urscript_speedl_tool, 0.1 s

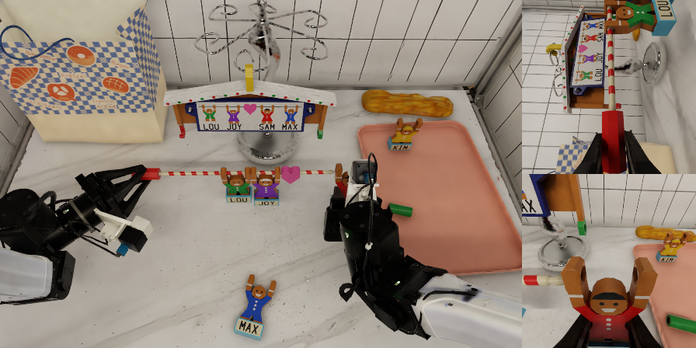R 160 584 351, 1 35 94, 100 -2 0, 35. L -206 560 369, 74 0 68, 4 100 -4, 20. Camera 714, 1 83 56, 100 -1 0

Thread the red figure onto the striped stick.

speedl(in_tool([0.000, 0.000, 0.000, 0.00, 0.00, 0.00]), a=5) # right
rq_move(255) # right
speedl(in_tool([0.000, 0.000, 0.000, 0.00, 0.00, 0.00]), a=5) # left
rq_move(255) # left
